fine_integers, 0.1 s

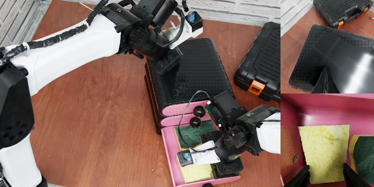R 182 -119 33, -2 18 -98, 92 39 5, 64. L 367 14 201, 36 -50 -79, -81 -59 0, 0. Camera -101 24 766, 53 9 -84, 18 -98 1
18161,-11933,3261,-16614,-25190,-2154,6431,36740,1449,20090,24234,-12241,8363,0

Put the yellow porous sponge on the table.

18031,-12256,4827,-16650,-25226,-1919,2388,36460,1811,18999,24600,-12283,7872,0
